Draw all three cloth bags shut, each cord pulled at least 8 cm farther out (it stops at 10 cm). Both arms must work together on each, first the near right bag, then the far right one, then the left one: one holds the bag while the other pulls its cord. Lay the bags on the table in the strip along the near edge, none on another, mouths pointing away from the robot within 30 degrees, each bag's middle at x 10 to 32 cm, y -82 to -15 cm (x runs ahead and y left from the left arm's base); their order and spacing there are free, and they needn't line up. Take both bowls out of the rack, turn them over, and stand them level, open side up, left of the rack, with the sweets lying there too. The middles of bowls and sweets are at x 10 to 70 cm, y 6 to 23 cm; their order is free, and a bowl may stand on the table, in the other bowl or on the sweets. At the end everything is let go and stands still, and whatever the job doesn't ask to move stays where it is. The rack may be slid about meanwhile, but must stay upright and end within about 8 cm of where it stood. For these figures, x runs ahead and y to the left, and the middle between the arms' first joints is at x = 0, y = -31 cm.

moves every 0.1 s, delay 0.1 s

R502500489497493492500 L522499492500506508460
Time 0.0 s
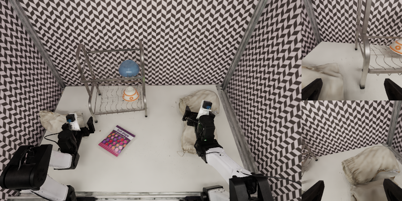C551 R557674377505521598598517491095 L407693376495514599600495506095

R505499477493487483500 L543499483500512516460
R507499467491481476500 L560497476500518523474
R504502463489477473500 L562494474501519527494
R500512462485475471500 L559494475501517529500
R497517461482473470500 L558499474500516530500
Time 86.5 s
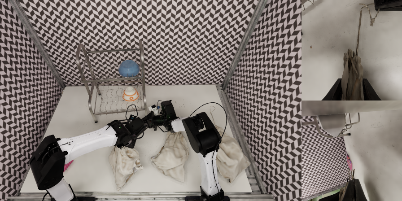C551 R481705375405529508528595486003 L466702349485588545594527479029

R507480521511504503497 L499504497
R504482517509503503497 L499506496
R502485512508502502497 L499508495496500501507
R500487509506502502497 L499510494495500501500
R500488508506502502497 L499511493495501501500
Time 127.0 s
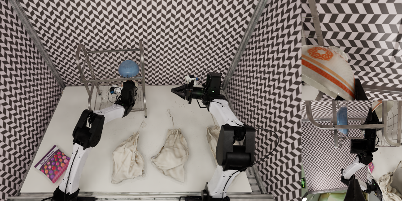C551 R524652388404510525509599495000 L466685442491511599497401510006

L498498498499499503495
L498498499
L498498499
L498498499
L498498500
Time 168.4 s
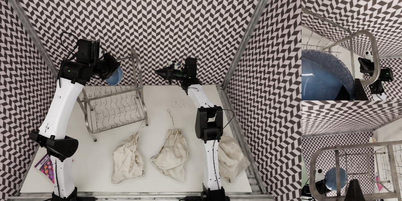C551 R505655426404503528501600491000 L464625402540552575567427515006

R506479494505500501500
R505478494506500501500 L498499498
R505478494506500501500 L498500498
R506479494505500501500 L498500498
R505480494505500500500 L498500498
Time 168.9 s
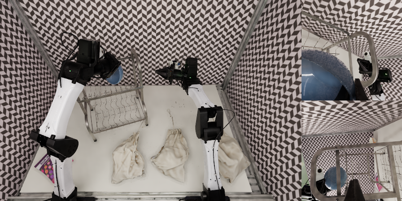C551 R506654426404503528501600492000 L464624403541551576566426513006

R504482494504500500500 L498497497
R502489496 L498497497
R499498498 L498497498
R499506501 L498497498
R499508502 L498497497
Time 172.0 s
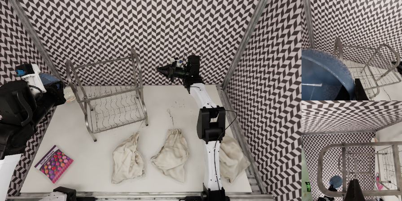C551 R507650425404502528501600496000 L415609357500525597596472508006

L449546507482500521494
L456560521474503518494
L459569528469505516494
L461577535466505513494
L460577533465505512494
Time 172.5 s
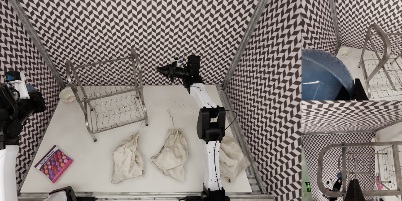C551 R507650425404502528501600496000 L392625358483546587598496521006

L468575530465506511494
L476569527466507510494
L484571527465507509494
L488578527462506508494
L492584525459507507494
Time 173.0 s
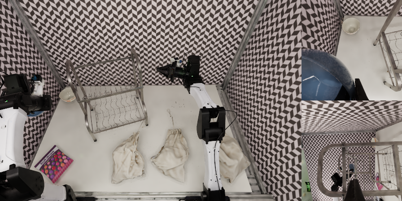C551 R507650425404502528501600496000 L381656371483579559598512513006

L491585523458506506494
L491581518463505505494
L493578513467504505494
L496571506475503504494
L498566506482503504494
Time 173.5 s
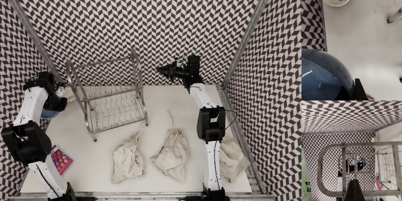C551 R507650425404502528501600496000 L379687382482596520598518499006

L499564506486502503494
L499567509489502503494
L499561505490501502494
L499552500491501501494
L498538497493501501494
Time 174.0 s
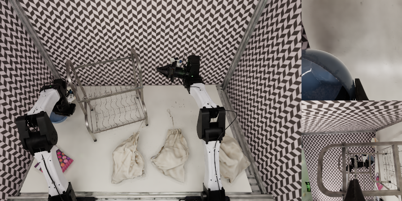C551 R507650425404502528501600496000 L379705386481598511598520494006

L498531496494501501494
L498532494494500501494
L499536491493500501494
L499533490492500501494
L499528490492501501494
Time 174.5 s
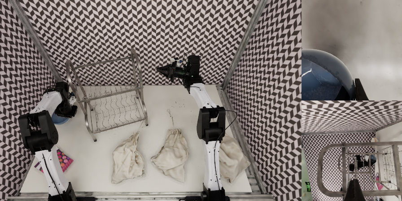C551 R507650425404502528501600496000 L379712388480597511598520495006

L499523491492501501494
L499521490492501500494
L500521489492500500494
L500521489492500500494
L500519489492500500494
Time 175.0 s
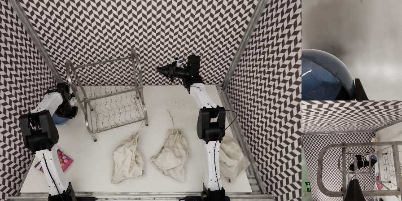C551 R507650425404502528501600496000 L379714388480597511598521494006

L500512491494500500494
L500505494497500500494
L500500496
L500499498
L500497500
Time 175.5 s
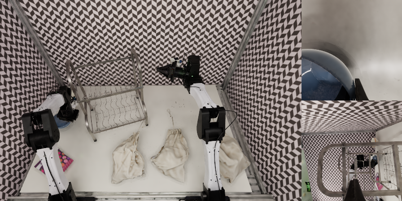C551 R507650425404502528501600496000 L379719385480598504598520493006

L500496501
L500496501
L500496502
L500496502
L500496502
L500497502
L500496502
L499497502501501500528
L498496501501501500528
L498496502501500500521
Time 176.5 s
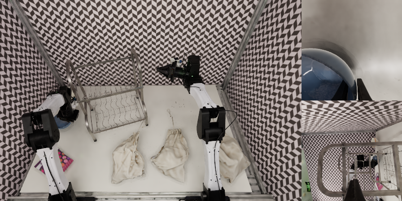C551 R507650425404502528501600496000 L379719385480598504598520493013

L497496502
L500484501
L503473500
L505463499
L506457497503499500500
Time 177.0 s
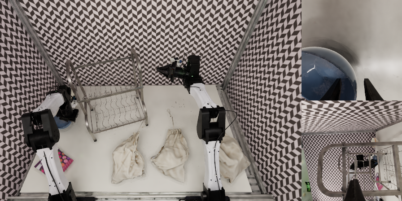C551 R507650425404502528501600496000 L379718385480598504598520492033

L507456485512497499516
L507458473519495499516
L506461462528493497509
L505462467535491496500
L507466474540490496500
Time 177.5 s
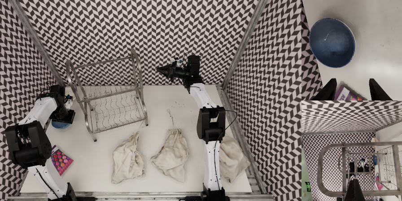C551 R507650425404502528501600496000 L382701374478596515597523496049

L512469477541491496500
L524472478540492495500
L532473476539492495500
L539474475538492495500
L541475473537492495500
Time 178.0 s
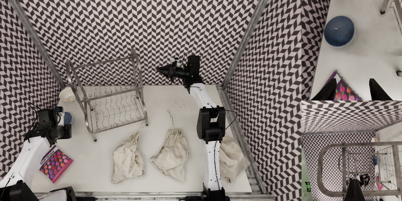C551 R507650425404502528501600496000 L391690354476578557597518516049

L539480477532490495500
L537485482528489494500
L534494492522487494500
L531503499518486495500
L530507505515485496500
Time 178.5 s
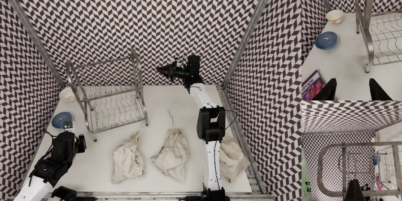C551 R507650425404502528501600496000 L411684344480555581598509518049

L531507509515485496500
L517502509513485495500
L503497507512487495500
L492493505510489494500
L494493504508492495500
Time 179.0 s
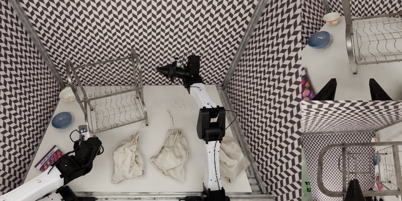C551 R507649425404502528501600496000 L424688345473547584596508526049

L496498503504495497500
L497501502503496498500
L498502501
L499502501
hold
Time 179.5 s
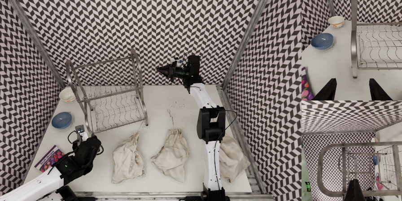C551 R507649425404502528501600496000 L422687346470543585595503532049

hold
hold
hold
L497507511
L494512520
L496511520499502500500
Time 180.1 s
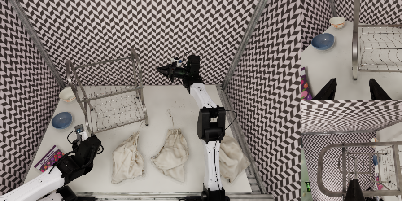C551 R507649425404502528501600496000 L421687347468542585594501535049

L502509521499505499500
L506505520500507498500
L505503520501506498500
L507503514500506499500
L507502512501506499500
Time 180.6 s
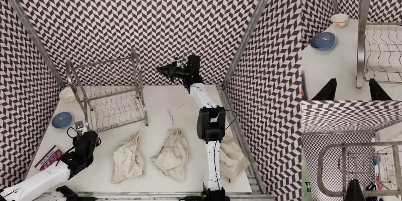C551 R507649425404502528501600496000 L417693354466544583593503537049

L506501511501506499500
L504503511500505500500
L504503510500505500500
L505503510500505500500
L504503511500505499500
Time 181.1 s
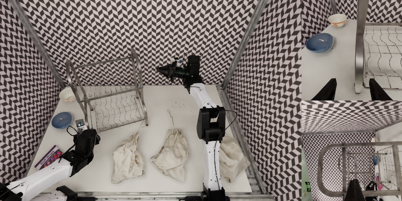C551 R507649425404502528501600496000 L417694357467543584593503536049

L505502509500505499500
L506501506500504500460
L507499504500505500460
L506500503500504500469
L501500501499502501488
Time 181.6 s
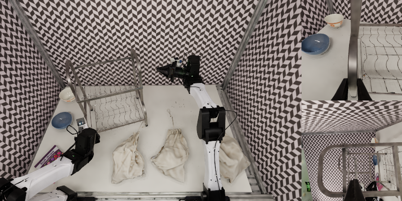C551 R507649425404502528501600496000 L418695360470543585594501533012

L501500501499502501488
L501500501499502501488
hold
hold
hold
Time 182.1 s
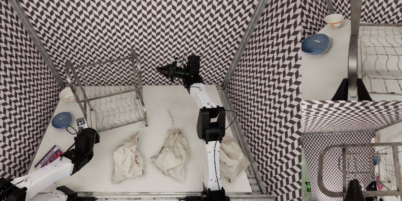C551 R507649425404502528501600496000 L417695360470543585594501533012

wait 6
L501500504
L500499509499503501490
L499498514499504501490
L499498517499504501490
L501498519500505501490
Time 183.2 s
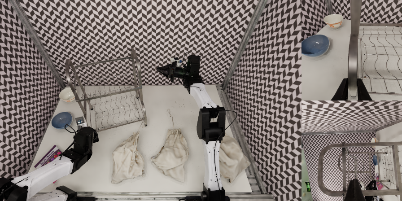C551 R507649425404502528501600496000 L416695362471544585595501532012

L502498519500505501490
L502497522500506501490
L501497525500507501490
L502497527500508501490
L502498528500508501490
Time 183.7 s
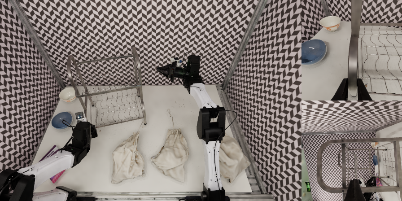C551 R507649425404502528501600496000 L414695368474544586596501529012

L503498529501509500490
L503498530501509500490
L504498529501509500490
L504499529501509500490
L505499521501507500490
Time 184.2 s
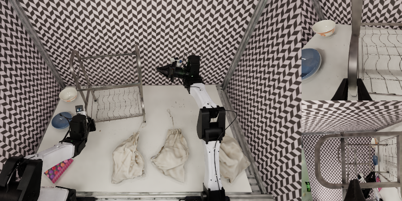C551 R507649425404502528501600496000 L412695378480545587598502521013

L505499520501507499490
L505499518501507499490
L505499520501507499490
L506500515501506499490
L507499514501505499490
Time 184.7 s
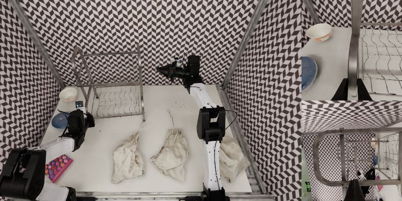C551 R507649425404502528501600496000 L411695384484545588599502517013

L507500513501505499490
L507500515501505499490
L507500515501506499490
L507500515500506499490
L500500500500500500490
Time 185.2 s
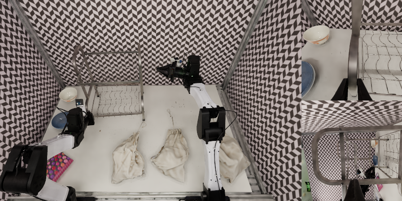C551 R507649425404502528501600496000 L410695387487545588599502514013

L500500500
L500500498
hold
L502501500500500500490
L504500503500502499490
L506500505
L508500507501504499490
L508500508501504499490
L508500508501504499490
L508500507501504499490
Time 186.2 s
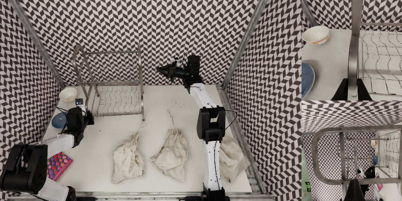C551 R507649425404502528501600496000 L410695388488545589599502513013

L508500507501503499490
L508500507500503499490
L508500506500503499490
L507500503
L507500501
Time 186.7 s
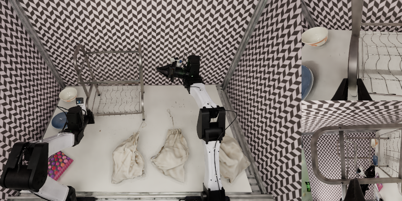C551 R507649425404502528501600496000 L410695390488545589599502512013

L507500501
L507500501
L506500501
L506500501
L506500501
L506500501
L506500501
L506500501
L506500501
L507500501500502499538
L506500501500502499538
L505500501501501498527
L494496500502496497500
L491494500502495497500
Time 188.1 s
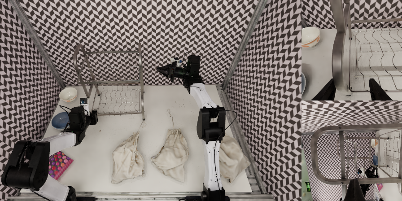C551 R507649425404502528501600496000 L414696390494546589600503505049

L492494500502495497500
L493495500502496498500
L494495500502496498500
L495495500502497499500
L496495500
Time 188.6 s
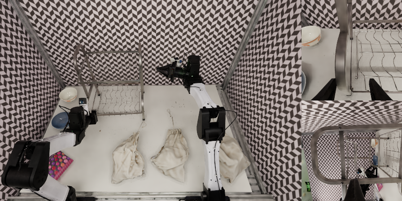C551 R507649425404502528501600496000 L413696390493546588600501507049

L498495500
L500490488
L501487477
L503486466
L503494460497500501500
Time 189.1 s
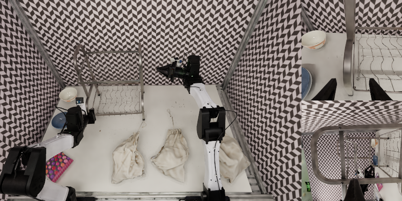C551 R507649425404502528501600496000 L412691389492542590600500509049

L506499460494501501500
L506502461492501501500
L504491462491501501500
L503482462491501501500
L502493472490501502500
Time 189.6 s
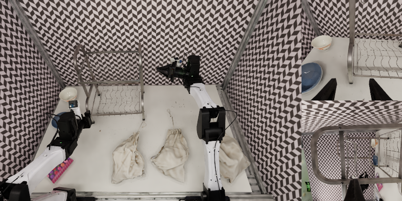C551 R507649425404502528501600496000 L413677374491537593600499510049

L503503485491501502500
L503517493490501502500
L503521496490501501500
L503516497492501501500
L503513499494501501500
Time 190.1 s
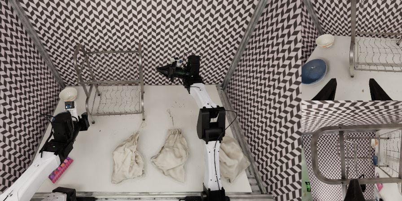C551 R507649425404502528501600496000 L413674369491540591599500510049

L503508500496501501500
L502503500
hold
L500497501
L500497501
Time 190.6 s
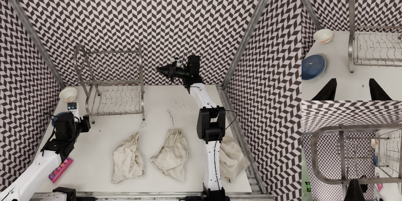C551 R507649425404502528501600496000 L414677368491545589600501509049

L500498501
hold
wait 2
R500500500500500500540
R500500500500500500540
R500500500500500500535
